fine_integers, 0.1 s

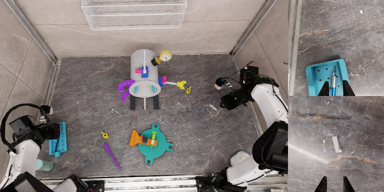R 349 -379 100, 13 9 -99, 44 -90 -3, 24. L 274 447 67, 53 3 -84, 2 -100 -2, 17. Camera 33 30 838, 45 -2 -89, -4 -100 0
34864,-37872,10006,-29909,-6974,-2236,2371,27448,44684,6724,-29956,-301,-8692,1730

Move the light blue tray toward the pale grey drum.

34655,-37366,10692,-29766,-6665,-2537,2432,27772,46042,7294,-28986,-1430,-10251,1691
